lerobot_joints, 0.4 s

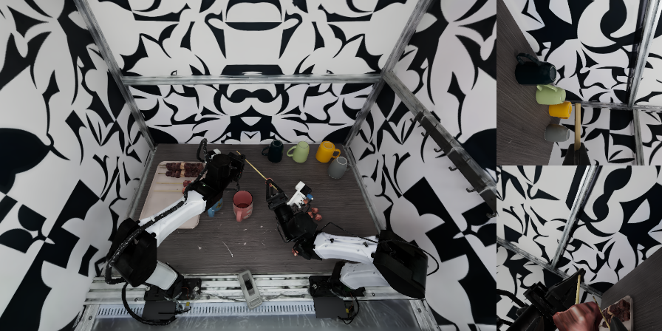R joints 56 75 27 62 36 54, 284 -58 279, 93 33 19, 31 -38 -87, 52. L joints -34 87 64 10 -7 -86, 413 44 278, 85 -45 -25, 18 -21 96, 3. Camera -128 41 909, 62 -2 -78, -2 -100 1
{"right_j1.pos": 56.4, "right_j2.pos": 75.4, "right_j3.pos": 26.7, "right_j4.pos": 61.8, "right_j5.pos": 36.3, "right_j6.pos": 54.3, "right_grip.pos": 55, "left_j1.pos": -34.1, "left_j2.pos": 86.6, "left_j3.pos": 63.5, "left_j4.pos": 9.6, "left_j5.pos": -7.1, "left_j6.pos": -85.9, "left_grip.pos": 3}

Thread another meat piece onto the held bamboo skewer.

{"right_j1.pos": 50.0, "right_j2.pos": 56.2, "right_j3.pos": 20.9, "right_j4.pos": 44.4, "right_j5.pos": 29.5, "right_j6.pos": 56.1, "right_grip.pos": 56, "left_j1.pos": -34.1, "left_j2.pos": 86.6, "left_j3.pos": 63.5, "left_j4.pos": 9.6, "left_j5.pos": -7.1, "left_j6.pos": -85.9, "left_grip.pos": 0}
